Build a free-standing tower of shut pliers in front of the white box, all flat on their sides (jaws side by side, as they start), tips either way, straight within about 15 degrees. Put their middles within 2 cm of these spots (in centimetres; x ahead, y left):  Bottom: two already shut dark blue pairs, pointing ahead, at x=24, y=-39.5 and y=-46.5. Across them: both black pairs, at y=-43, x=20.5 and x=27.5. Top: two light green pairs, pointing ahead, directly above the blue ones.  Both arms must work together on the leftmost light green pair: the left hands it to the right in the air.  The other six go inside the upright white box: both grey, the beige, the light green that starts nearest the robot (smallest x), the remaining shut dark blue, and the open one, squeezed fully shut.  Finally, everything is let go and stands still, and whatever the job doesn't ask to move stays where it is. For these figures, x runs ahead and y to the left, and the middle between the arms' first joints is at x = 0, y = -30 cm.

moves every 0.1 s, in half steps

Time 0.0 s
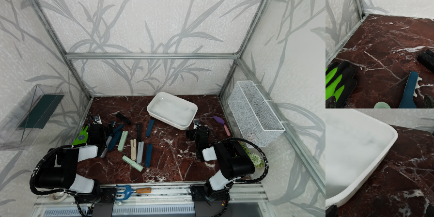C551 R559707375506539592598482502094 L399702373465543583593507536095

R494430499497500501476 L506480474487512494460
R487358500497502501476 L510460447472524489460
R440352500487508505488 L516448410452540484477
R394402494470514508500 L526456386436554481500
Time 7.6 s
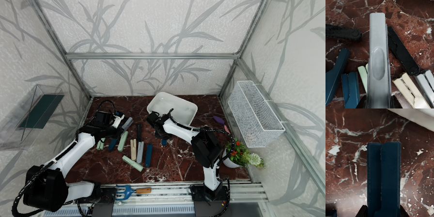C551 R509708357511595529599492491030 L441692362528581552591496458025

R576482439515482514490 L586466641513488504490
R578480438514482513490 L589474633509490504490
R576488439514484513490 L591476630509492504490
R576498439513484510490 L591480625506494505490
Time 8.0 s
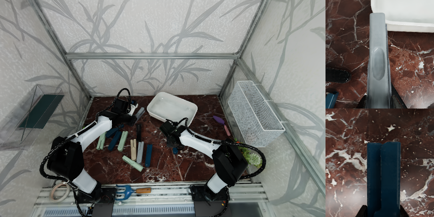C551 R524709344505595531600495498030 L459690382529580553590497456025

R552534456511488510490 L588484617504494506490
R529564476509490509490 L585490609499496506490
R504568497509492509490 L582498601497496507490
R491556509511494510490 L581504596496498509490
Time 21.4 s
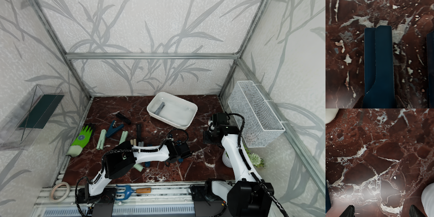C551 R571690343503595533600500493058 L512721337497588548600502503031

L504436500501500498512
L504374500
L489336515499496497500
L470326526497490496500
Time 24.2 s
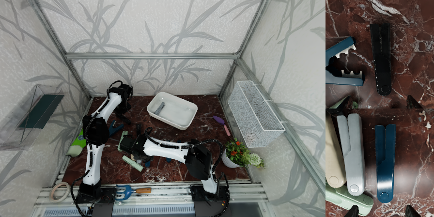C551 R479703324501597524600501493050 L431702397479597516563501578059

R511502501503500493500 L504512500
R507502499 L504498502
R504502500 L504490502
L501490503
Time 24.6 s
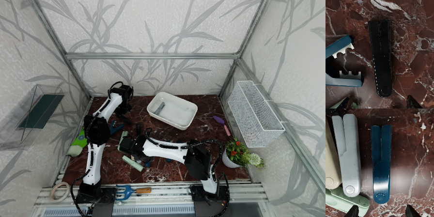C551 R480704323504597525600498493050 L432703397480597514564502577059

L499492502
L499494502
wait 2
R500518509
R500536518
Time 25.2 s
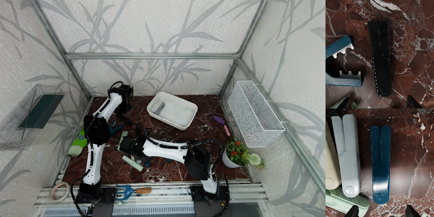C551 R480704323504597525600498493050 L432703397480597514564502577059

R501556525
R504572529498496499500
R505572531
R500564529499494502500
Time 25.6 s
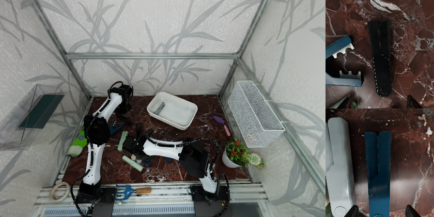C551 R481713328505597525600496492050 L432703397480597514564502577059

R496540518498494504500
R494524508498494504500
R496514500
R499512497
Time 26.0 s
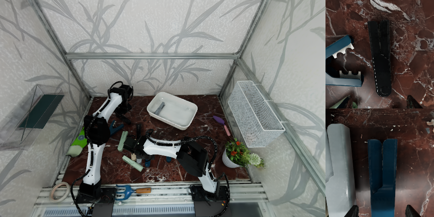C551 R480715330504597525600498493050 L432703397480597514564502577059

R504530502
R504548506
R505556509
R502554510
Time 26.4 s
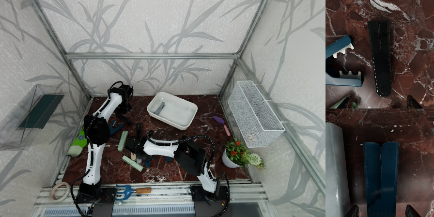C551 R481721331505597525600497494050 L432703397480597514564501577059

R497536505
R495518502
R496510500
R499508497
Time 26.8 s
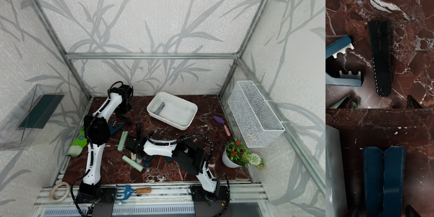C551 R481723332504597525600498494050 L432703397480597514564501577059

R502508496
R503508495
R503508495497500501460
R502504496498500499460
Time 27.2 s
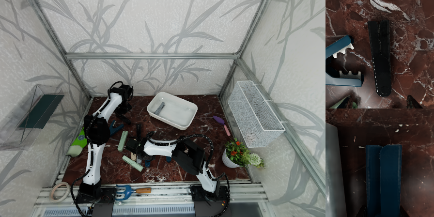C551 R481724331503597525600498494030 L432703397480597514564501577059

R501502498500500500470
R501502498500500500471
R501502498500500500471
hold
R501444498
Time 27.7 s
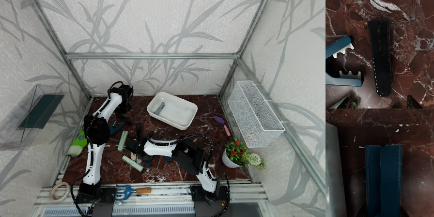C551 R481724331503597524600498494030 L432703397480597514564501577059

R501386498
R504340506
R505310513502502505490
R537316538503506504490
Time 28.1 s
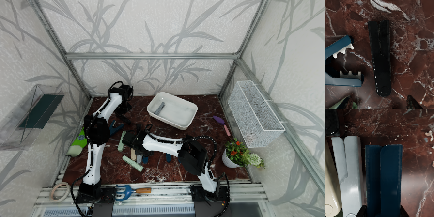C551 R478706333502597524600500494030 L432703397480597514563502577059

R573338557501512498490
R608390585499516493490
R624426599499518493490
R623460605500516496490
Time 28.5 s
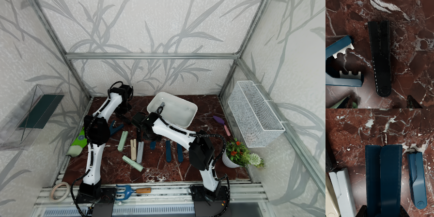C551 R493694349507597522598497482030 L432703397480597515563502577059

R613472607502516501490
R601482608505512504490
R595490607505512504490
R589492611506512505490
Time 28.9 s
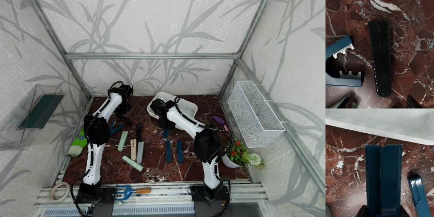C551 R513694367510597520595496470030 L432703397480597515563502577059

R584492613505512503490
R577492617505510503490
R577488617505510503490
R580492607504510502490
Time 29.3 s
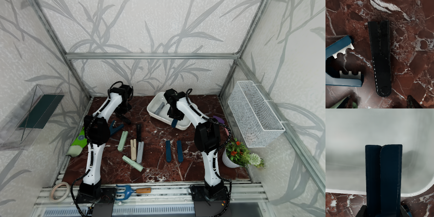C551 R528695386511597521592498460030 L432703397480597515563502577059

R581498600502512501490
R572522585501510498490
R565542573500508500490
R546574548498506499490
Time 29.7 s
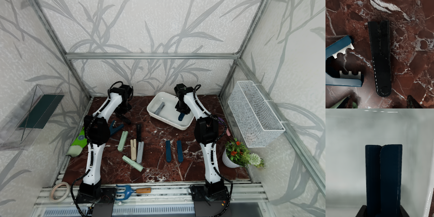C551 R541702400513597518588497452030 L432703397480597515563502577059

R529592542
R510586534506500501490
R501578529508500502490
R493556528510498502490
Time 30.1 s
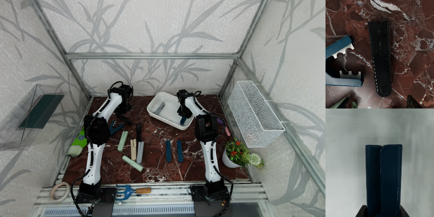C551 R545717401514598515587495451030 L432703397480597515563502577059

R492542527512498503490
R492520525512500503490
R492506521510500502490
R493496519508500502490
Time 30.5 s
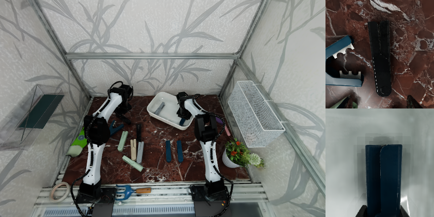C551 R545722403513598518587497451030 L432703397480597515563501577059

R494494513
R496496509
R498496508
R499496506
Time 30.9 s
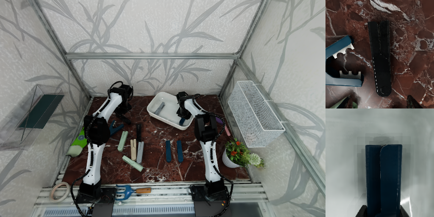C551 R544722404512597519587498451030 L432703397480597515563501577059

R500496504
R498496504
R498496504
R500496504
R500496504
hold
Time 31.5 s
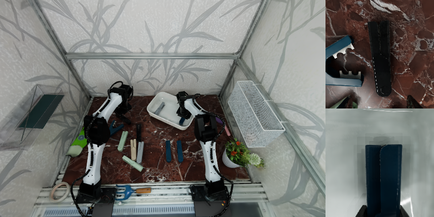C551 R544721405512597520587499451030 L432703397480597515563501577059

hold
hold
hold
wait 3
R502506496 L498528504500496500488
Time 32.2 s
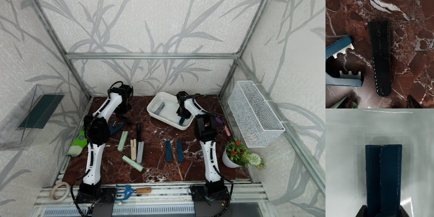C551 R544721405512597520587499451030 L432703397480597515563501577056

R500512496 L497558507500492500488
R499510497500500500514 L494582508500490500493
R502510496500500500513 L494596513500488500500
R500508496498500499512 L495572515502490501500
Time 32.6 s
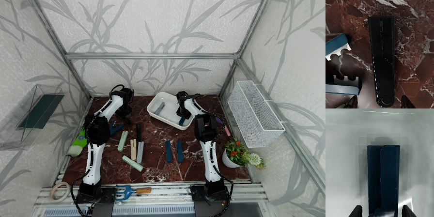C551 R544721405512597520587499451042 L432710397480597514561502579047

R500508496 L495552515502492501500
R501508494 L494546508499494502500
R500508496 L493548501495494502500
R500508496 L488566501493494501500
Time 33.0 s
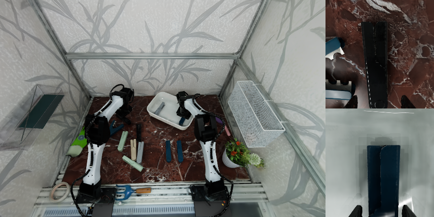C551 R544722405512597520587499451042 L432710399480596517560498580047

R500508496 L484584501493496501500
R502506496 L482590500490496502500
R502506496 L481584502493498501500
R500504496 L488560506
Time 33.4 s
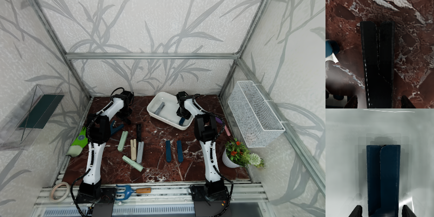C551 R544722405512597520587499451042 L430719400479597515559500581047

R502504496 L493544501
R502504496 L496534500
L495534497
L494534493493500501500
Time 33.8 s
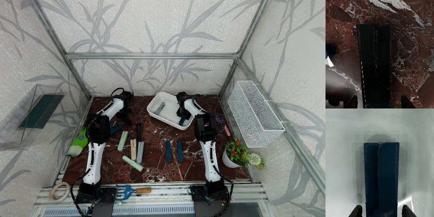C551 R544723404513597519587498451042 L430719401480596517559499581047

L494534493493500501500
L494532493493500501460
L494522493495500502460
L497510496497500501471
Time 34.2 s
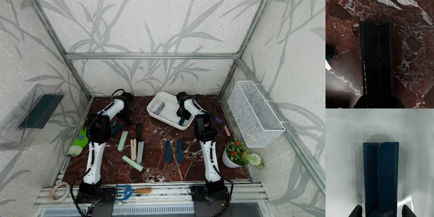C551 R544723404513597519587498451042 L430722400479597515559500581030

L497510496497500501471
L497510496497500501471
L497510496
L497510496
L497510496
L497510496
L497510496
R500446500 L498446495
R500396500 L500384496
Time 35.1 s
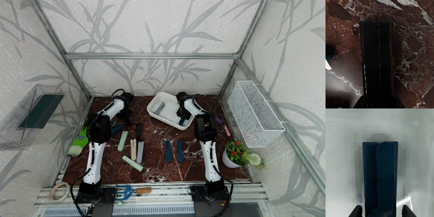C551 R544721404513597519587498451042 L430721400479597513559502581030

R503332495 L529356476498524499490
R507296481503498499500 L560344453503546499490
R526334432495496497500 L596384415501574498490
R543388387487492494500 L627408401502592496490
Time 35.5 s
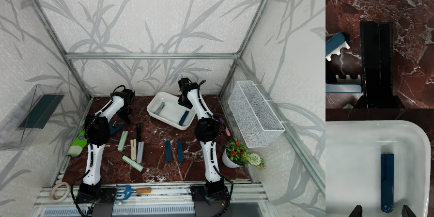C551 R544692405511596527587503452042 L435709392479597512574508567030

R561448345481490493516 L644426407508602493490
R563448344495486496516 L645438427515604487490
R567448359513486500508 L640444438517604484490
R565454378523484502500 L639444440517602484490
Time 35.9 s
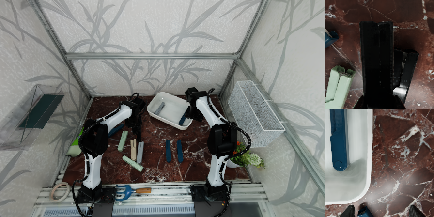C551 R555690375515598515590493456058 L455709375488598515598509520030

R561468385525482503500 L638440442518602482490
R558480388521482503500 L638440437516600481490
R556484387519482502500 L641438432514600480490
R553484384518480504500 L639438431512598479490
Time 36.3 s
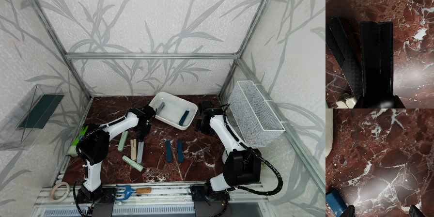C551 R567690353514597521592495461058 L473709363499598517595506471030

R551484378516478503500 L636436429511596481490
R550486376513478504500 L633434426509596480490
R543496387512478503500 L632434423509596480490
R534508396507478503500 L632432423508594479490
